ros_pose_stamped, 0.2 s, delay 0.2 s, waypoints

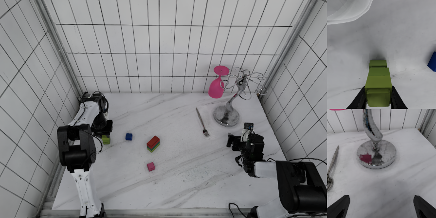R 394 -328 78, 90 -7 -43, -9 -100 -3, 94. L 403 350 63, -1 1 -100, 8 -100 -1, 31. Camera -130 60 897, 65 -1 -76, 0 -100 1
right_pose: {position: {x: 0.3939, y: -0.3280, z: 0.0778}, orientation: {x: 0.845, y: -0.047, z: 0.533, w: 0.011}}
right_gripper: {position: 0.0936}
left_pose: {position: {x: 0.4031, y: 0.3502, z: 0.0626}, orientation: {x: -0.999, y: -0.040, z: 0.006, w: 0.006}}
left_gripper: {position: 0.0308}

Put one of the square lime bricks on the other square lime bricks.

right_pose: {position: {x: 0.3940, y: -0.3281, z: 0.0779}, orientation: {x: 0.845, y: -0.046, z: 0.533, w: 0.011}}
left_pose: {position: {x: 0.4032, y: 0.3515, z: 0.0656}, orientation: {x: -0.999, y: -0.044, z: 0.001, w: 0.003}}
left_gripper: {position: 0.0000}
